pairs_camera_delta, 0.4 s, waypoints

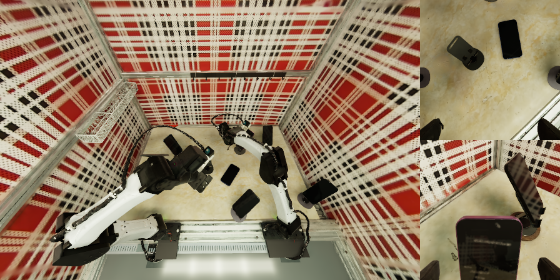R 231 -31 841, 70 -18 69, 64 58 -50, 93. L -42 135 538, 31 18 93, 72 60 -36, 93. Camera 799, 0 -63 -77

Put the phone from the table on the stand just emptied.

R: position x=+135 y=+58 z=-128 rotation rx=-7.2 ry=-1.3 rz=+9.4 grip=+1 | L: position x=+86 y=-4 z=+82 rotation rx=-10.3 ry=-5.3 rz=-1.4 grip=+1
